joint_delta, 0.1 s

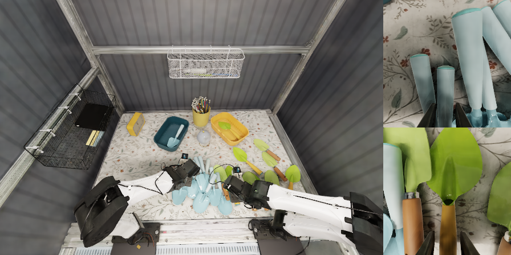R joints 56 70 31 -39 18 52, 153 -156 35, 36 2 -93, 5 -100 -1, 35. L joints -50 88 43 -26 -18 -36, 238 104 36, 44 -5 -90, -17 -98 -3, 26. Camera -49 60 799, 63 -1 -78, -2 -100 -1

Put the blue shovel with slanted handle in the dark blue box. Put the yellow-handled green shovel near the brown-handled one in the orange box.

R492522486534503494499 L510527492539515512499
